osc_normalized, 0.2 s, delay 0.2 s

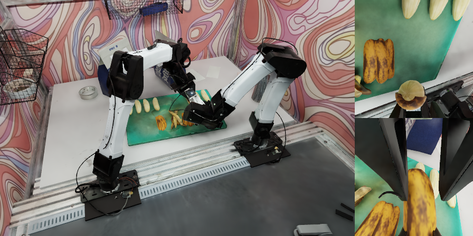R 216 -112 84, 92 -9 -37, 7 -92 40, 24. L 250 -96 125, -18 -42 -89, 7 -91 41, 30. Camera -475 210 709, 70 -23 -67, -32 -95 -1

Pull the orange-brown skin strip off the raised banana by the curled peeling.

[0.000, 0.000, 0.000, 0.000, 0.000, 0.000, 0.51, -0.002, 0.001, -0.001, 0.000, 0.000, 0.000, 0.34]
